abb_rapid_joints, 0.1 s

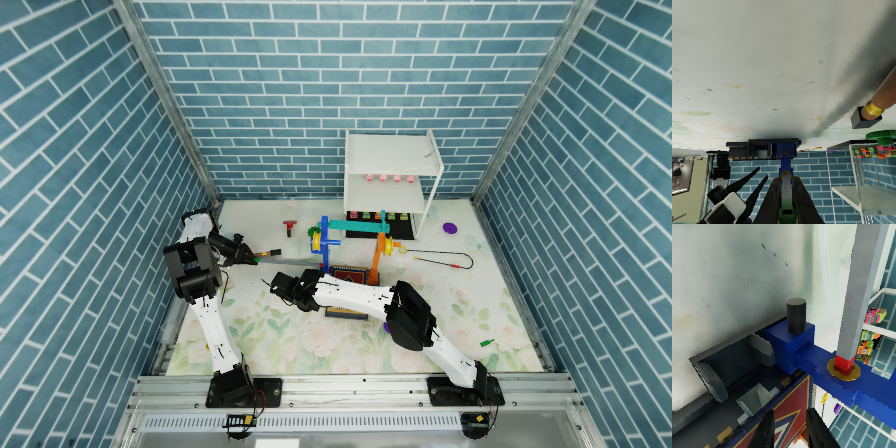R joints 66 136 118 -66 44 -14, 300 89 80, 66 -22 -72, 71 -12 70, 24. L joints 21 134 109 -89 40 -55, 383 331 69, -7 -72 -69, 100 -9 0, 10. Camera -122 58 892, 63 -1 -78, -1 -100 0
T_ROB_R: MoveAbsJ [66.4,136.5,117.7,-66.0,44.5,-13.6], vmax, fine, tool0;
T_ROB_R: g_MoveTo 23.5;
T_ROB_L: MoveAbsJ [20.5,134.0,108.8,-89.0,40.4,-55.2], vmax, fine, tool0;
T_ROB_L: g_MoveTo 9.7;

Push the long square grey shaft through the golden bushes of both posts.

T_ROB_R: g_MoveTo 23.8;
T_ROB_L: MoveAbsJ [19.5,131.9,106.9,-86.9,40.3,-56.6], vmax, fine, tool0;
T_ROB_L: g_MoveTo 0.0;
